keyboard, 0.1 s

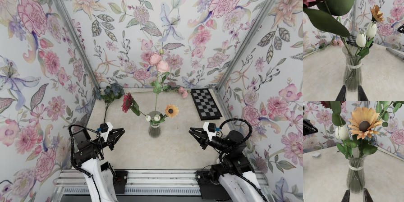R 208 603 299, -84 7 53, 53 0 85, 16. L -155 608 299, 80 9 59, 59 -4 -80, 15. Camera 882, 0 77 64, 100 0 0

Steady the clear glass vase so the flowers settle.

-
